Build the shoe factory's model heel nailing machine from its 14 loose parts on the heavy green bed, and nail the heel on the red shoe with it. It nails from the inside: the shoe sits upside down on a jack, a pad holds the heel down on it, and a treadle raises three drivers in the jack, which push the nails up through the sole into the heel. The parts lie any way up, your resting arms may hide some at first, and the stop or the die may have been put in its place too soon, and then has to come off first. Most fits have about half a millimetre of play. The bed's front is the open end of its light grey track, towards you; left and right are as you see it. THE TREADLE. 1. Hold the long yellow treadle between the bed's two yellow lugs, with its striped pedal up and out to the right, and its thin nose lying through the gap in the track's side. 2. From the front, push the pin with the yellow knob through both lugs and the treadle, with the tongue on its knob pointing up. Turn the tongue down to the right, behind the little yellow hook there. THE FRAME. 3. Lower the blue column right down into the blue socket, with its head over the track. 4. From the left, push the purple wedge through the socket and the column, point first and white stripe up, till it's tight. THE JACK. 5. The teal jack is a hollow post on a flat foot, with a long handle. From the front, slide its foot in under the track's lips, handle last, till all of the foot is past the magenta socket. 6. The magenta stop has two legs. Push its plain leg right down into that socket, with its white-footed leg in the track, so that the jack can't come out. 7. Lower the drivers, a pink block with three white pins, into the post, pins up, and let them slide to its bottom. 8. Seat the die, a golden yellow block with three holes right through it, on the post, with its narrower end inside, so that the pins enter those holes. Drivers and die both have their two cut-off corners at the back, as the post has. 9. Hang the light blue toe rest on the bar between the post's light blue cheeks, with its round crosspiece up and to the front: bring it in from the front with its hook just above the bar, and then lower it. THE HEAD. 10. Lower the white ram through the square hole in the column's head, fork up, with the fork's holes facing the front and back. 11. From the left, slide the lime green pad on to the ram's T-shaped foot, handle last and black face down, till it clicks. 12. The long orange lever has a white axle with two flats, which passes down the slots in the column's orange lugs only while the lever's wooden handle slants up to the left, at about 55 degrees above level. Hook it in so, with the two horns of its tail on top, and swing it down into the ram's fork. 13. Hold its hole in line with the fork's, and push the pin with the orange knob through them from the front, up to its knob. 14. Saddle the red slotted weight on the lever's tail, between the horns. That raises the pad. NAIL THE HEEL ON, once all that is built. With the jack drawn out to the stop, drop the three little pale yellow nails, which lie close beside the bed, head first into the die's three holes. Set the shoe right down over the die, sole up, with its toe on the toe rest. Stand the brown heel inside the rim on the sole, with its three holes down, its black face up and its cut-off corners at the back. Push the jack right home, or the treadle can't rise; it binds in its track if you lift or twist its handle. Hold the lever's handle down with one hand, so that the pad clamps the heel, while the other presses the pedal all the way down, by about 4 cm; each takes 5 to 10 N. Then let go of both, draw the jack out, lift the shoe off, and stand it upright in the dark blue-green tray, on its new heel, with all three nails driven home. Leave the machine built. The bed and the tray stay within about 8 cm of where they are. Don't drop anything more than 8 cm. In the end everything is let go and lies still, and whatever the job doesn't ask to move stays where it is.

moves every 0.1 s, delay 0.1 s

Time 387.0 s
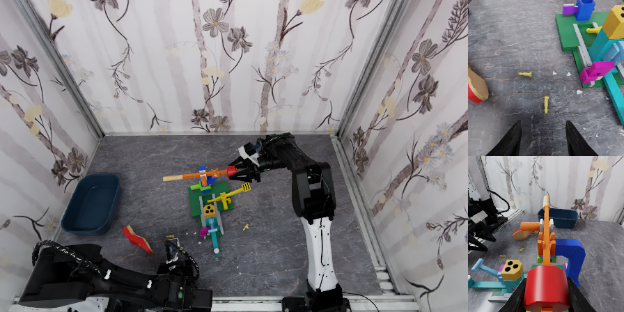C550 R496680381403513478477497597036 L454712320488559580599502514043

R498515499496499500490
R498516500495499499490
R499515500496499498490
R499513500498499497490
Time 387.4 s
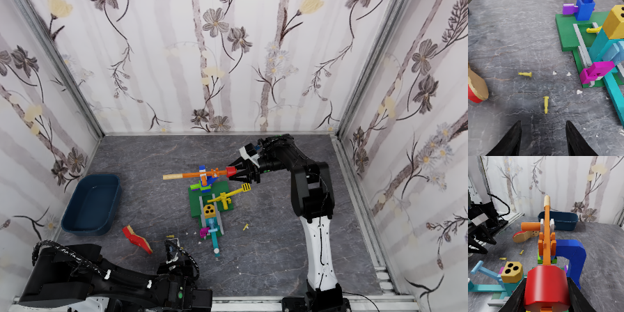C550 R496681381403509478478498597036 L454712320488559580599502514043

R500512499499499496490
R499512498499499496490
R499512498500499496490
R500512498500499496490
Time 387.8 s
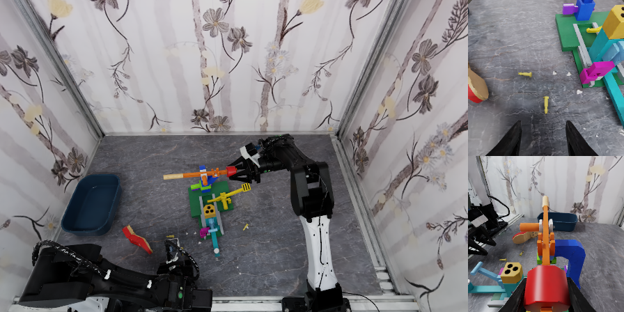C550 R496681382403508478478499598036 L454712320488559580599502514043

R500500500500500500490
hold
hold
hold
L500508505500500500484
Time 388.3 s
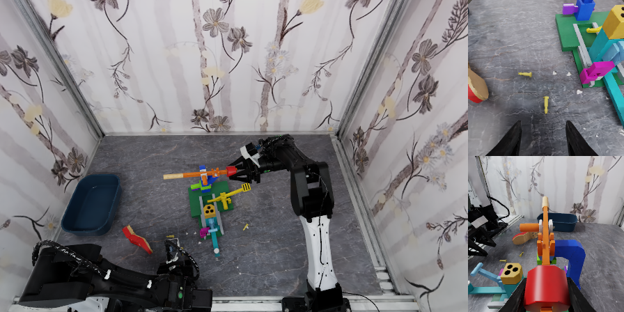C550 R496681382403508478478499598036 L454712320488559580599502514043

L500515510500500499484
L499521513500500500491
L498522513
L501519512
